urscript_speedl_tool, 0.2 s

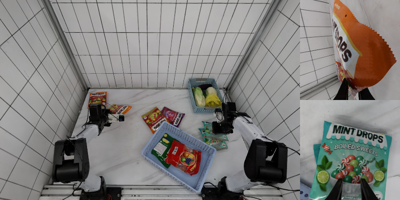R 397 816 447, 0 97 25, 100 1 0, 31. L -252 784 553, 14 61 78, -3 79 -62, 12. Camera 890, 0 76 65, 100 0 0

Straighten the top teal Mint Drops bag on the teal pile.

speedl(in_tool([-0.005, 0.001, 0.027, 0.00, 0.00, 0.00]), a=5) # right
rq_move(172) # right
speedl(in_tool([0.013, -0.018, -0.049, -0.09, -0.46, -0.53]), a=5) # left
rq_move(255) # left
